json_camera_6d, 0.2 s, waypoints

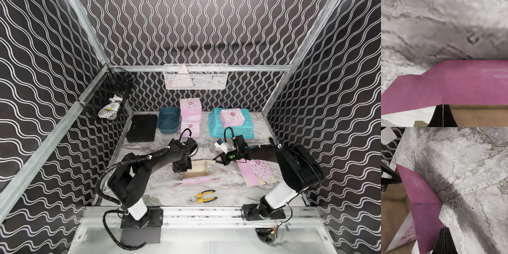R 152 207 800, -81 36 46, 47 -7 88, 0. L -46 254 755, 0 65 76, 99 -9 8, 2. Camera 799, 0 -63 -78
{"right": {"position": [0.152, 0.207, 0.800], "rotation": [-0.347, -0.932, 0.108, 0.469, -0.072, 0.880], "gripper": 0.000}, "left": {"position": [-0.046, 0.254, 0.755], "rotation": [-0.122, -0.751, 0.649, 0.993, -0.094, 0.077], "gripper": 0.002}}

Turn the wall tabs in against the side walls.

{"right": {"position": [0.151, 0.216, 0.791], "rotation": [-0.293, -0.947, 0.134, 0.442, -0.010, 0.897], "gripper": 0.000}, "left": {"position": [-0.046, 0.254, 0.755], "rotation": [-0.122, -0.751, 0.649, 0.993, -0.094, 0.078], "gripper": 0.000}}
